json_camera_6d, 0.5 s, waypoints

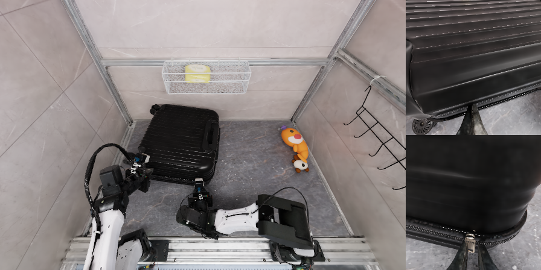R -15 235 729, -6 -57 82, 100 -6 3, 13. L -227 157 686, 35 -25 90, 91 31 -27, 0. Camera 802, 0 -64 -77
{"right": {"position": [-0.015, 0.235, 0.729], "rotation": [-0.037, -0.822, -0.568, 0.998, -0.063, 0.026], "gripper": 0.013}, "left": {"position": [-0.227, 0.157, 0.686], "rotation": [0.214, -0.916, -0.339, 0.911, 0.312, -0.270], "gripper": 0.000}}

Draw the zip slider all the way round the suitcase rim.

{"right": {"position": [-0.001, 0.230, 0.726], "rotation": [-0.068, -0.797, -0.601, 0.964, -0.208, 0.166], "gripper": 0.013}, "left": {"position": [-0.227, 0.156, 0.685], "rotation": [0.203, -0.920, -0.335, 0.913, 0.301, -0.274], "gripper": 0.000}}
